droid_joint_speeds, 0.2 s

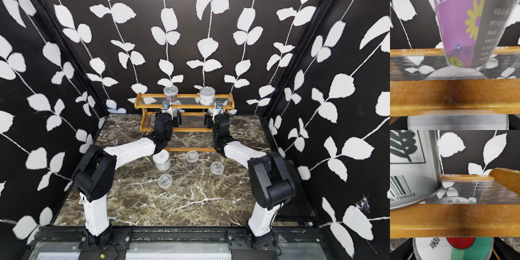R joints 22 105 65 31 19 3, 532 -173 229, 99 0 -15, 0 -100 0, 81. L joints -33 115 80 26 -33 -4, 536 68 232, 99 0 -14, 0 -100 -1, 82. Camera -54 -59 797, 64 -1 -77, 0 -100 1

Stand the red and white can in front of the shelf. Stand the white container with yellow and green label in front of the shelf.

[0.08, -0.29, -0.28, -0.04, 0.11, 0.03, 0.30, -0.08, -0.32, -0.42, 0.14, 0.04, 0.01, 0.27]
